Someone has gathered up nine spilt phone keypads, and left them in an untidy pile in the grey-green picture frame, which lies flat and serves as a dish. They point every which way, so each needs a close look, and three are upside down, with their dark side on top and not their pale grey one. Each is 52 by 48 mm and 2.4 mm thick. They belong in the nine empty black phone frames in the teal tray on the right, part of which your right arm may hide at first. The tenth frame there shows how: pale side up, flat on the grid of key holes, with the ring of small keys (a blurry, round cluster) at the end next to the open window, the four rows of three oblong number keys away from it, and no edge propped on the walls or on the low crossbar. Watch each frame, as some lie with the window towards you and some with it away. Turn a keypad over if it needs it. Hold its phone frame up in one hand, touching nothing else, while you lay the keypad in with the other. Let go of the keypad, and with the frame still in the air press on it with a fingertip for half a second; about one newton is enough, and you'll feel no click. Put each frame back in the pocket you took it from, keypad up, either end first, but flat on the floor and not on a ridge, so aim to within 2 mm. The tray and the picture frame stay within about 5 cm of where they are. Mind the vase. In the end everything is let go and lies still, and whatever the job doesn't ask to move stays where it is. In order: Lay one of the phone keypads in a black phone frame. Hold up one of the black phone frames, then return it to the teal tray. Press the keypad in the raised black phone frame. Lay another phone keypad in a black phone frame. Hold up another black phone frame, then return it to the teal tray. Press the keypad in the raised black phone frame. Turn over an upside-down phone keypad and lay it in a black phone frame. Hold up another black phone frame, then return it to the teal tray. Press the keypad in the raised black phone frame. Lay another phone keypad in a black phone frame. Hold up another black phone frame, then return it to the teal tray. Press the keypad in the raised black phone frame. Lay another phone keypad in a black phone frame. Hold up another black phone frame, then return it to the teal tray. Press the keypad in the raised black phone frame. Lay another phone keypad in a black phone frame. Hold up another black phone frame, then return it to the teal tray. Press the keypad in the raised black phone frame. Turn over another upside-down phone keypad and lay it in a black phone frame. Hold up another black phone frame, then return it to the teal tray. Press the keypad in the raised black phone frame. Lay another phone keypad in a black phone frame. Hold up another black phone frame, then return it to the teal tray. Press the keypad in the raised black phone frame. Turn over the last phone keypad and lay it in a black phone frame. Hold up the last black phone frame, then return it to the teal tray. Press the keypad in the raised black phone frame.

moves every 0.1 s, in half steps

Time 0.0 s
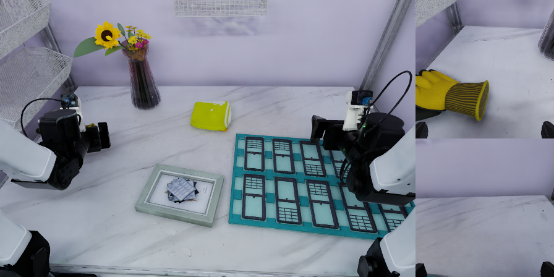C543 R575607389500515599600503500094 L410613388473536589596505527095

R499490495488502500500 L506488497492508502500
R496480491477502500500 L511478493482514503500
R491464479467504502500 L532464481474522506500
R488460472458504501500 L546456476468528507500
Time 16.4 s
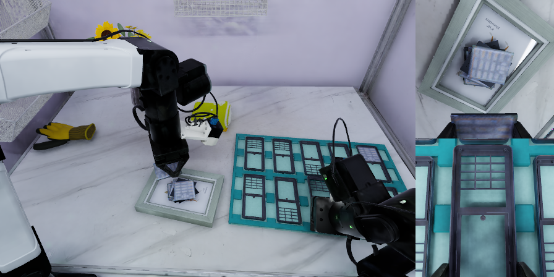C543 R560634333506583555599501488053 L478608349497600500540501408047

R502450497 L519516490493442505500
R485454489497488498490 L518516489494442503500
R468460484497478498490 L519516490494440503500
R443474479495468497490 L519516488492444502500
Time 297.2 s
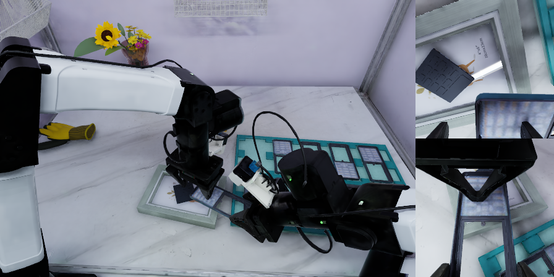C543 R509622327434563541553500585054 L490620342497600493588499452060

R496494502 L502520508
R493488505 L499512509
R490486506 L497506510
R491486504 L495506509
R491486504 L496506507
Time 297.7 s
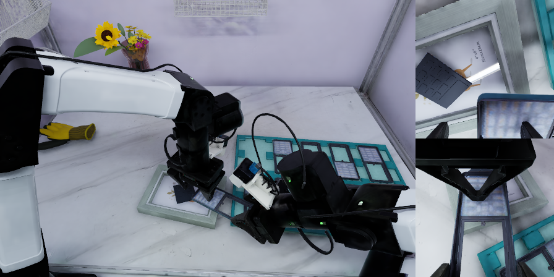C543 R509623327435565540553500585054 L491621342499600493588498452060

R491484504 L494504506
R491484504 L494504506
R491484504 L493504505
R491484504 L494502506
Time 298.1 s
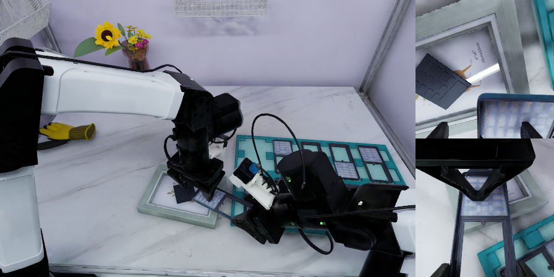C543 R509623327435565541553500585054 L491622342499600494587498452060

R491484504 L493502505
R491484504 L494486506
R491484504 L494470506
R491486504 L494460506
R494488503 L495454504
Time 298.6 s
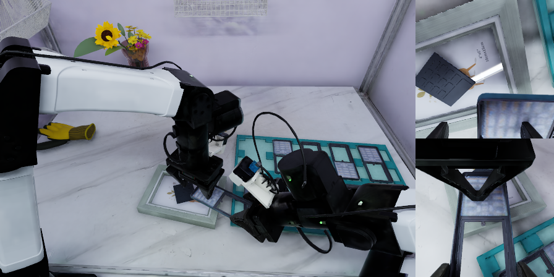C543 R509622328434563542553500585054 L490620343497600495587500451060

R497492501 L499464502
L503472499
R502504497 L505478499
R502506497 L507480500
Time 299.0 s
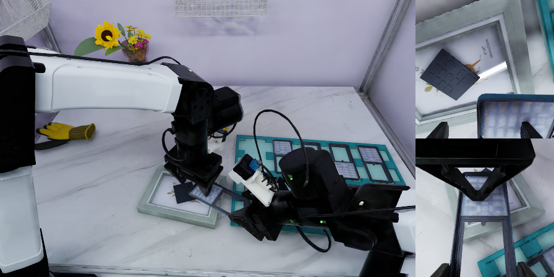C543 R508621328433561542553500585054 L489618343496600496587501451060

R502506497 L507482500
R504506498 L507482500
R505508499496502495490 L507484500
R505510499496502495490 L510488499
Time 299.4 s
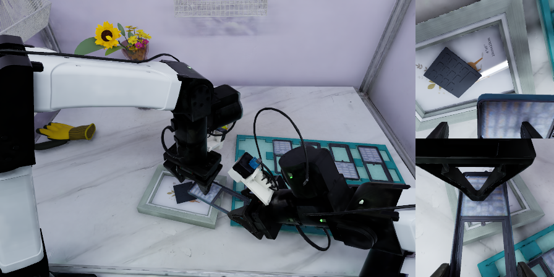C543 R507620329432560542553500585054 L489617344496600496588502452060

R505512496497500494490 L510490499499500495500
R506514497497502494490 L510494499499502495500
R509516496497502494490 L509496496
R509518496497502494490 L506498497
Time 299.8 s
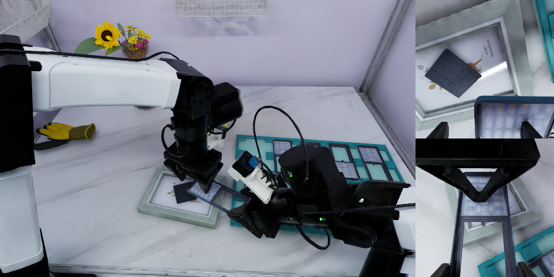C543 R507619329432560542553500585054 L489616344496600496587501451060

R509518496497502494490 L506498497
R509518496497502494490 L504498498
R509516496496502495490 L503498499
R508514498496502495490
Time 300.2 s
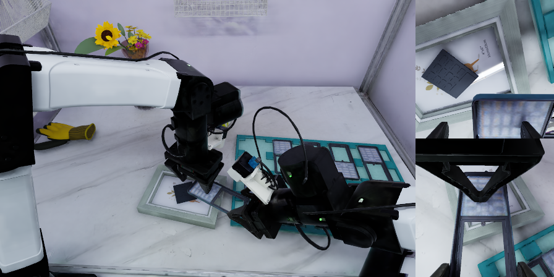C543 R507620328433561542553500585054 L490616344497600495587500451060

R506512497
R505510499
R504508498
R503506499
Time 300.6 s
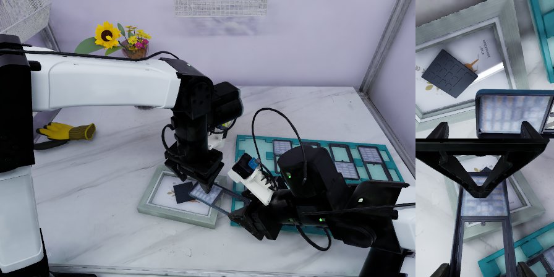C543 R508621328433562541553500585054 L490616344498600495587500451060

R503504499
R501504498
R501504498
R501504498
R501504498
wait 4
R500500500 L496486502
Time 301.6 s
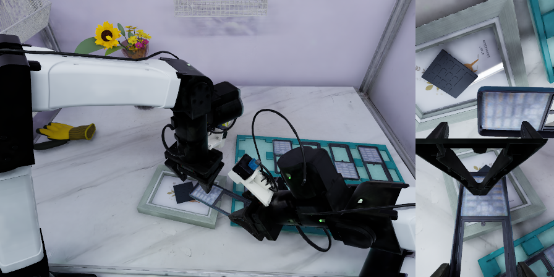C543 R508621328434563541553500585054 L490616344498600495587500451060

R500502500 L493472505
R507504500 L480460511
R516504500 L463458516
R527496509502512501490 L455470511498488496525
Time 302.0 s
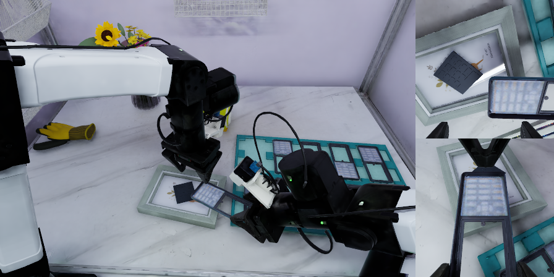C543 R510622328434563542554501584054 L488609347501600497588498452066

R532490516503522502490 L456484505497480489525
R537492533502534501490 L452498495497472482514
R541498549501544498490 L450508494497466477500
R542504568498552499490 L451512497497460473500
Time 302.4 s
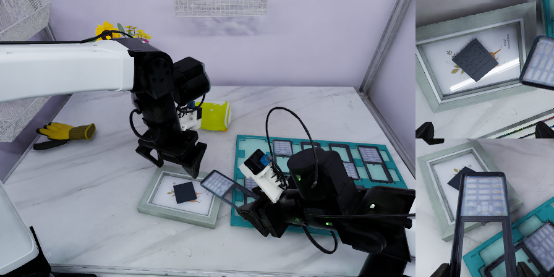C543 R514621332440562551565500576054 L478606346510600498593490464085

R539502580500556500490 L455510502500458468500
R532494592505558503490 L459510504501458466500
R523478601511558509490 L459510504501458466500
R513464609516558512490 L460510505499458465500
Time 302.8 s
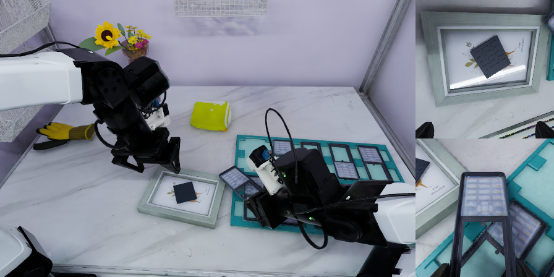C543 R521629342460569561583498556054 L468606346525597503596475484085

R510458614518558513490 L460512505499458465500
R508458615520558514490 L460512505500458463500
R510466612520560514490 L461512503500458463500
R513476606519560511490 L461510503500458463500
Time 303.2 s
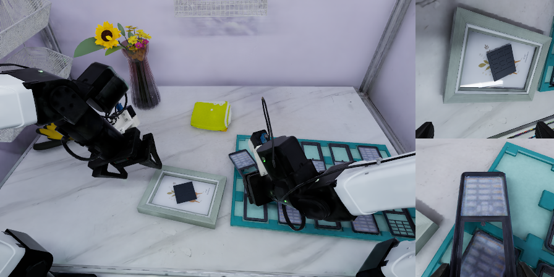C543 R522630357478567571595497532054 L458607346540591513591459505085

R512480599517556510490 L466510503499462465500
R511474580517544510490 L479510504497472473500
R510478568517542510490 L481510505497476473500
R509484556514538508490 L482512503499478474500
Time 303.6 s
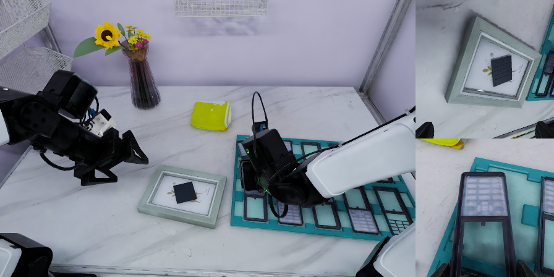C543 R524631367492564577599497512054 L451607346549585522583447520085

R508490551512536507490 L477514500498476476500
R508486539510526506490 L488510500497484482500
R508486530511524504490 L494510503498486483500
R506486526510524503490 L494512503498488483500
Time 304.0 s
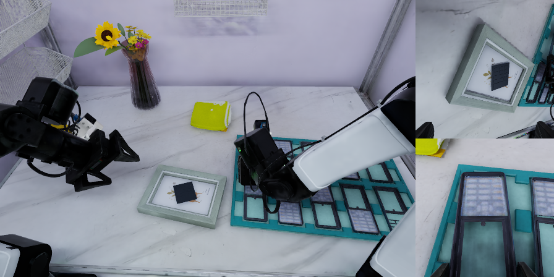C543 R526632371501563578600498500054 L447607345553580528576440527085

R504490525510524503490 L488514500498484483500
R501492522508524502490 L490512501498484483500
R503492515506518501490 L492510502498482480500
R504492514504512500490 L490512501497480477500
